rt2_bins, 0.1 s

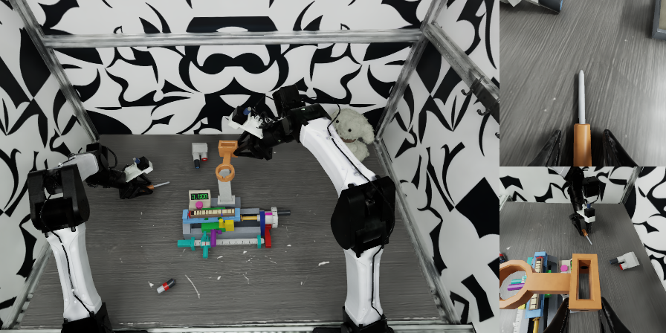R 430 -23 268, 11 83 -55, 99 -9 6, 26. L 487 304 15, 24 -67 -70, -95 -32 -2, 37. Camera -130 -47 861, 64 -1 -77, -1 -100 0

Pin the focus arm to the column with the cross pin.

0 125 130 125 128 130 130 221 128 128 128 128 128 128 149
